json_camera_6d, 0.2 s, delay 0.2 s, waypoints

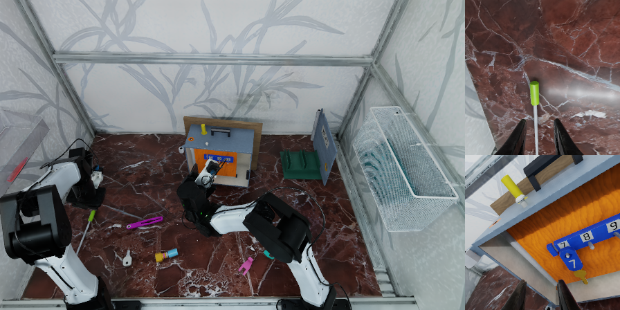R -112 48 916, 0 -68 73, 84 39 37, 29. L -490 180 924, -22 60 77, 97 16 16, 29. Camera 902, 2 -65 -76
{"right": {"position": [-0.112, 0.048, 0.916], "rotation": [0.540, -0.616, -0.573, 0.841, 0.393, 0.371], "gripper": 0.029}, "left": {"position": [-0.490, 0.180, 0.924], "rotation": [0.029, -0.781, 0.624, 0.974, 0.161, 0.157], "gripper": 0.029}}

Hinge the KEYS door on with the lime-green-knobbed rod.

{"right": {"position": [-0.127, 0.037, 0.876], "rotation": [0.785, -0.499, -0.367, 0.611, 0.530, 0.588], "gripper": 0.030}, "left": {"position": [-0.508, 0.190, 0.933], "rotation": [0.016, -0.769, 0.639, 0.981, 0.137, 0.140], "gripper": 0.029}}
